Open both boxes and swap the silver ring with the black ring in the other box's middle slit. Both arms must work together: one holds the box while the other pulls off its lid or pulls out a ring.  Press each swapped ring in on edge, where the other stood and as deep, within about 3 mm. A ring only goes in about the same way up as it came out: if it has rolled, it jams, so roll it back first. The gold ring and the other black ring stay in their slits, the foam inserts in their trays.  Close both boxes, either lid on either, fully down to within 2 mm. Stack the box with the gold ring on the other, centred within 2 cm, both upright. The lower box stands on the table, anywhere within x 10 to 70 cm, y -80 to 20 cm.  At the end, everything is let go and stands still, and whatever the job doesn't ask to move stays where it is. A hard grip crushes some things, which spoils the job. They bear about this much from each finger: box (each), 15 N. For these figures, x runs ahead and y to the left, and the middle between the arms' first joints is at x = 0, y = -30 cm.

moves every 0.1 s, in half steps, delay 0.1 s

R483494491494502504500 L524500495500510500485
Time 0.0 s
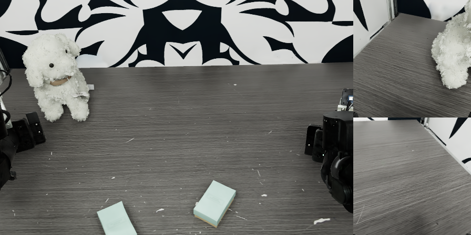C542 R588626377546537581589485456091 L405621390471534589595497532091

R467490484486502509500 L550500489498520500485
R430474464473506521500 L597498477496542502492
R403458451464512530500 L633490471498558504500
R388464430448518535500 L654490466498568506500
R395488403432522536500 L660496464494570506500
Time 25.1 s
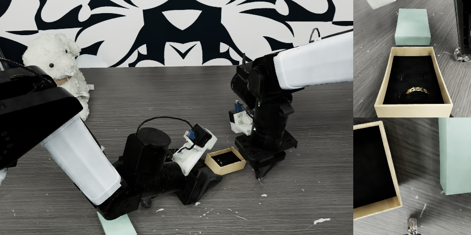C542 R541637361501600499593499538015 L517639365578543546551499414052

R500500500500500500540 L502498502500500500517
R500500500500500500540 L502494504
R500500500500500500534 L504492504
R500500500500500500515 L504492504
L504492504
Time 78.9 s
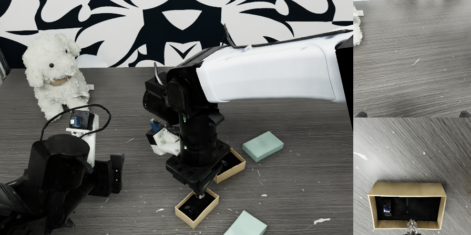C542 R508628345501600499568500573007 L461620363516542589598500482076

R496518496500504500500
R494522494
R494522496
R494518500
R496514500502506502500
R496510500502506502500
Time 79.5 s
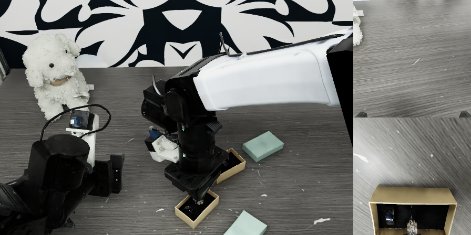C542 R507631344501600499567500574007 L461620363516542589598500482076

R496508500
R496502502
R496500502
hold
hold
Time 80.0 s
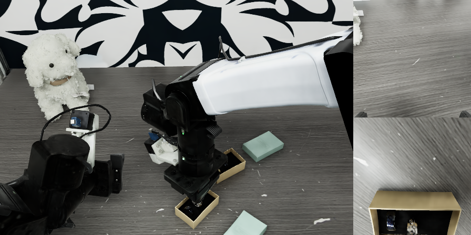C542 R507633343501600500568500573007 L461620363516542589598500482076

R500506502
R500510500
R502516500
R502518500
R500520500
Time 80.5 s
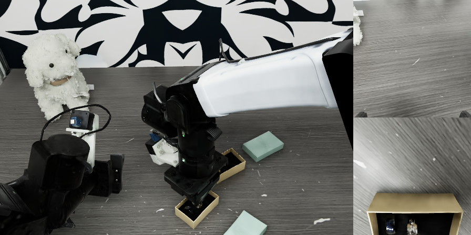C542 R507634343501600500569500572008 L461620363516542589598500482076

R500520502
R500516500
R502510502
R502506500
hold
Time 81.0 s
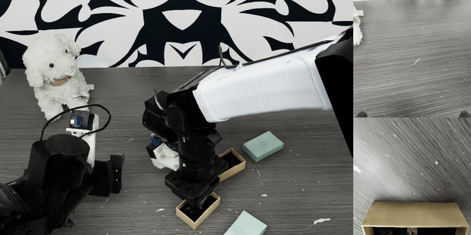C542 R507636343500600500569500572008 L461620363516542589598500482076

hold
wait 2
R500502500498502498514
R502500500498502498509
R500480500498502498505
R500456502
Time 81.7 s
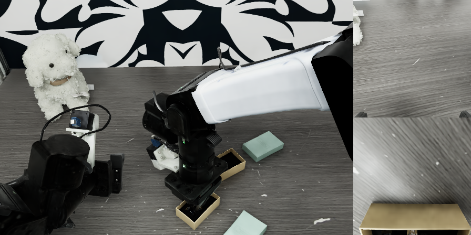C542 R507637343501600499570500572018 L461620363516542589598500482076

R498442504
R496434504
R500438502
R502440500
R504440498504502504500
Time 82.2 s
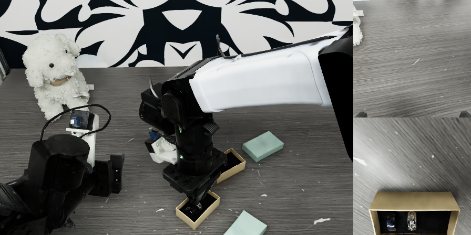C542 R507632343503600497570500572017 L461620363516542589598500482076

R504440498504504506500
R511444489506534506500
R519452481506562506500
R530460470506588504500
R540470460504606502500
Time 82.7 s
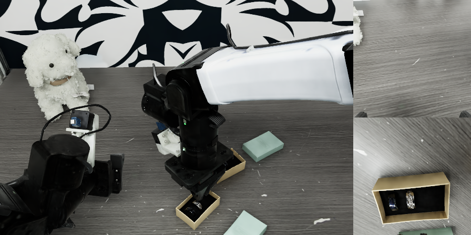C542 R509627341502600498581499559017 L461620363516542589598500482076

R540474458504616502500
R540476460504620504500
R538476462506622504500
R536478464506624506500
R532478466506620506500
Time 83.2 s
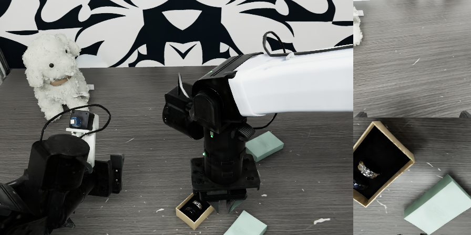C542 R518625332504600497600496495017 L461620363516542589598500482076

R530480466506616506500
R523488475506594504500
R517496481504576504500
R507504490504548504500
R502508496504528504500
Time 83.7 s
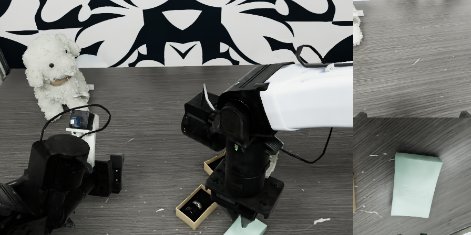C542 R524625326503600497580496440017 L461620363516542589598500482076

R496500502506514506500
R494492504506508506500
R494488502504504506500
R496488502504502504500
R498488500
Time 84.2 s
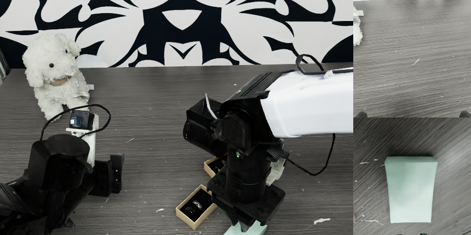C542 R524627325502600498574497433017 L461620363516542589598500482076

R498488500
R500488500
R500490500
R502496500
hold
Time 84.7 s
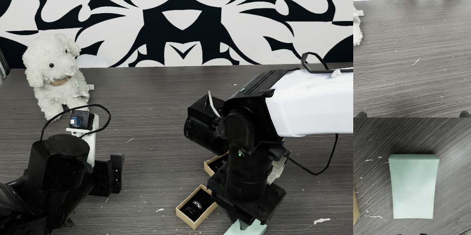C542 R524626326501600499574499432017 L461620363516542589598500482076

hold
hold
R502500500500500500540
R502498500500500500540
R510522507500500500540
R517544515500500500520
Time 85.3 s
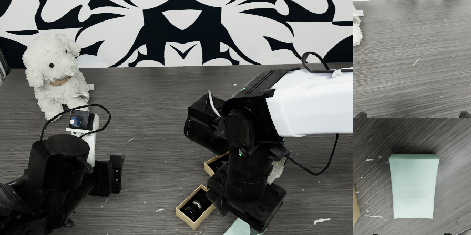C542 R524626325501600499574499432061 L461620363516542589598500482076

R517566517500500500511
R507574524
R497566520
R491552518
R489530519504498504500
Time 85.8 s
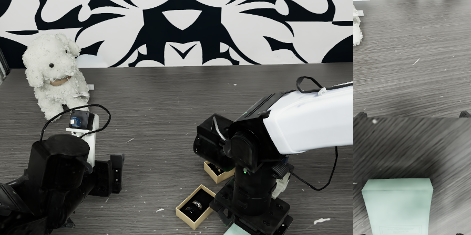C542 R527637325502600497573497432076 L461620363516542589598500482076

R491518517
R497512512
R500512508
R502512506
R502510506
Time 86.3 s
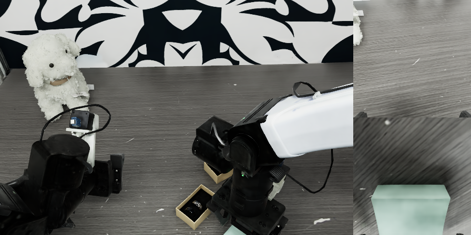C542 R526638327500600499573499432076 L461620363516542589598500482076

R502506502
hold
hold
hold
R502500500500500500495
R500500500500500500495
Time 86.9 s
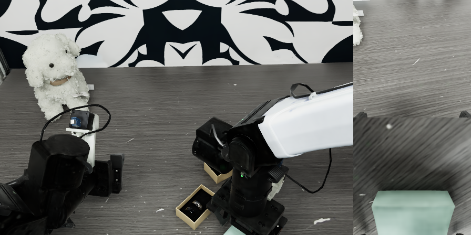C542 R526639328501600499574499432075 L461620363516542589598500482076

R502500500500500500495
R500500500500500500495
R500500500500500500495
R500500500500500500495
R500500500500500500495
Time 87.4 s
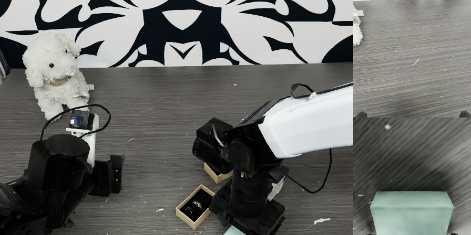C542 R526640328501600499574499432066 L461620363516542589598500482076

R500500500500500500495
R500500500500500500495
R500500500500500500495
R500500500500500500495
R500500500500500500495
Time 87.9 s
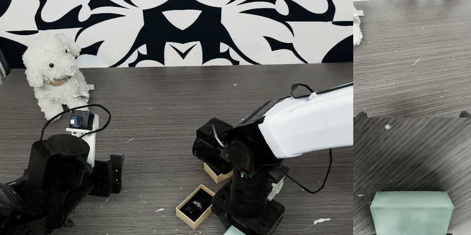C542 R526640328501600499574499432057 L461620363516542589598500482076

R500500500500500500495
R500500500500500500495
R500500500500500500495
hold
hold
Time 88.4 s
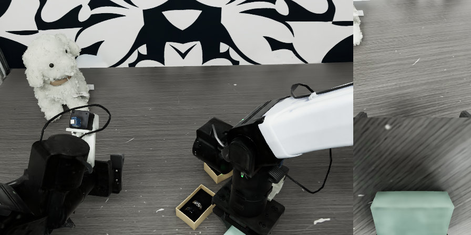C542 R526640328501600499574499432050 L461620363516542589598500482076

hold
R500476500
R500452500
R500434502
R496420504
R498428502
R502440498
